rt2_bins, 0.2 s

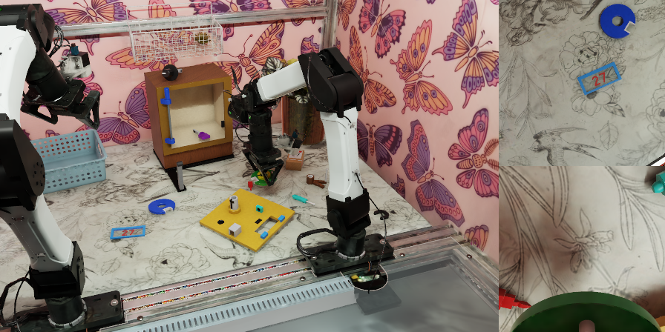R 300 -201 72, 0 -8 -100, -99 -14 1, 72. L 212 238 335, 37 -24 -89, -54 -84 0, 93. Camera -685 148 715, 82 -26 -51, -30 -95 0

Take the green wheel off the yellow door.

0 133 118 122 128 128 120 170 128 128 128 128 128 128 0
